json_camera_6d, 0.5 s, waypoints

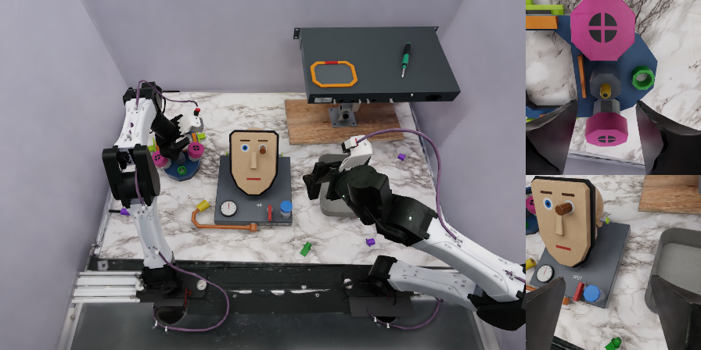R 155 -2 775, -35 -58 74, 94 -16 31, 90. L -295 -88 1026, 35 39 85, 30 82 -49, 62. Camera 956, 1 -49 -87
{"right": {"position": [0.155, -0.002, 0.775], "rotation": [0.064, -0.801, -0.596, 0.936, -0.159, 0.314], "gripper": 0.090}, "left": {"position": [-0.295, -0.088, 1.026], "rotation": [0.891, -0.422, -0.169, 0.295, 0.820, -0.491], "gripper": 0.062}}

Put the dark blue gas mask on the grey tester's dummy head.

{"right": {"position": [0.155, -0.002, 0.775], "rotation": [0.064, -0.800, -0.596, 0.936, -0.159, 0.314], "gripper": 0.090}, "left": {"position": [-0.294, -0.065, 1.065], "rotation": [0.885, -0.430, -0.177, 0.303, 0.821, -0.483], "gripper": 0.062}}
